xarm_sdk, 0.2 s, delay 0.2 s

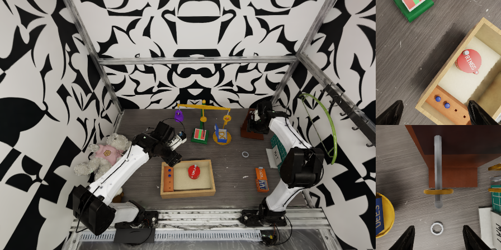R 426 -327 166, 41 -8 -91, -18 -98 0, 57. L 250 127 202, 28 -34 -90, -77 -63 0, 78. Camera -123 63 903, 62 -1 -78, -1 -100 0
right.set_servo_cartesian([426.1, -326.6, 165.6, 179.9, -24.6, -10.6])
right.set_gripper_position(546)
left.set_servo_cartesian([250.4, 126.7, 201.7, 179.7, -26.1, -50.4])
left.set_gripper_position(745)

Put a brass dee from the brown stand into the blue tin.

right.set_servo_cartesian([429.9, -326.9, 165.9, 179.8, -25.3, -10.3])
right.set_gripper_position(553)
left.set_servo_cartesian([250.3, 126.7, 201.7, 179.7, -26.1, -50.4])
